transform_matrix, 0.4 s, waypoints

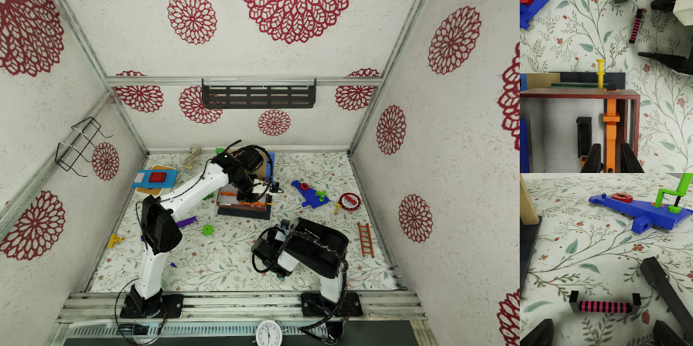R 273 -171 18, 88 -31 -35, -33 -94 1, 74. L 337 -47 173, 11 -34 -93, -98 12 -16, 15. Camera -130 -64 879, 64 0 -77, -1 -100 0
right matrix: 0.333 -0.333 0.882 0.273 -0.110 -0.943 -0.314 -0.171 0.936 0.007 -0.351 0.018; gripper: 0.074
left matrix: -0.170 -0.979 0.114 0.337 -0.934 0.123 -0.337 -0.047 0.315 -0.164 -0.935 0.173; gripper: 0.015

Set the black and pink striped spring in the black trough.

right matrix: 0.296 -0.357 0.886 0.259 -0.127 -0.934 -0.333 -0.167 0.947 -0.014 -0.322 0.031; gripper: 0.075
left matrix: -0.170 -0.979 0.110 0.336 -0.931 0.123 -0.344 -0.048 0.323 -0.161 -0.933 0.172; gripper: 0.014
